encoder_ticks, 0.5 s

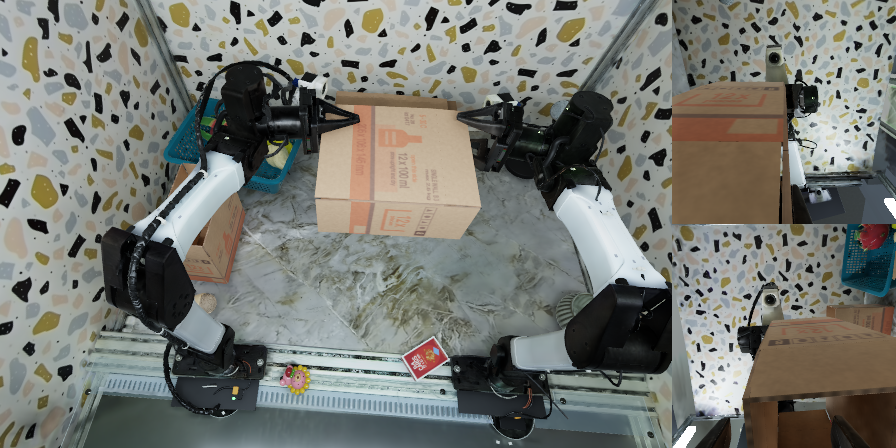R joints -1 82 70 8 -80 89, 340 -152 390, 22 98 -1, -3 0 -100, 60. L joints -17 90 79 9 68 -89, 341 42 405, 9 -100 0, -2 0 100, 2. Camera -146 49 859, 52 2 -86, 5 -100 1
2039,2982,2848,2143,1143,3062,60,1855,3071,2952,2154,2819,1037,2

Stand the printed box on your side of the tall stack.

2048,2983,2868,2145,1158,3064,60,1854,3071,2945,2151,2814,1037,0
